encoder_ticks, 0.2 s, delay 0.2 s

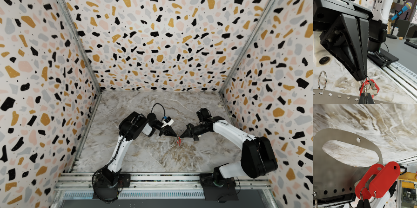R joints 16 82 50 -44 -49 98, 222 -108 124, -6 77 -64, -97 -18 -13, 2. L joints -35 135 62 88 90 -25, 236 -67 114, -58 -82 0, -81 57 17, 2. Camera -144 77 874, 64 -3 -76, -1 -100 3
2229,2986,2618,1547,1488,3165,2,1645,3583,2752,3045,3074,1764,2

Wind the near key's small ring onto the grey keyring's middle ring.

2253,2977,2609,1512,1423,3166,0,1662,3599,2789,3046,3050,1751,0
